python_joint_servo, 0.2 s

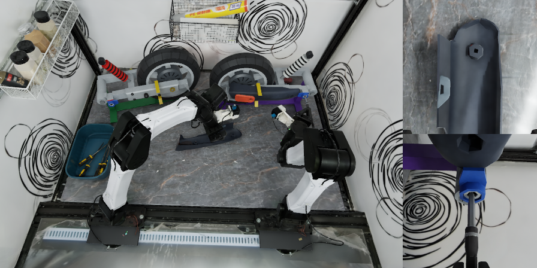R joints -5 104 24 79 28 -90, 401 -419 148, 84 -54 0, 1 2 100, 10. L joints -43 123 102 -48 11 25, 342 -64 93, 13 -37 -92, -95 -32 0, 87. Camera -130 -11 886, 49 2 -87, 3 -100 0
right.servo_j([-0.085, 1.814, 0.425, 1.381, 0.489, -1.574])
right.gripper.move(0.010)
left.servo_j([-0.756, 2.144, 1.776, -0.834, 0.186, 0.440])
left.gripper.move(0.087)

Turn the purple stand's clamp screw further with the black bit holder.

right.servo_j([-0.087, 1.814, 0.433, 1.373, 0.476, -1.575])
right.gripper.move(0.000)
left.gripper.move(0.088)
